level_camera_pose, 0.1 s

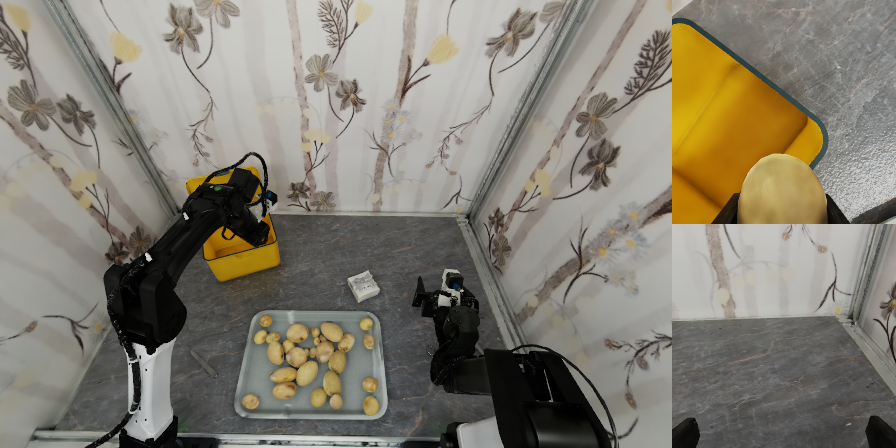R 282 672 406, 11 15 98, 99 -1 -11, 95. L -221 635 536, 11 94 34, 84 10 -53, 44. Camera 803, 1 73 68, 100 -1 0
R571668352511515598599499489095 L445659384511594534584510447044

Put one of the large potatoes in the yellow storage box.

L439656394512590542591508459039
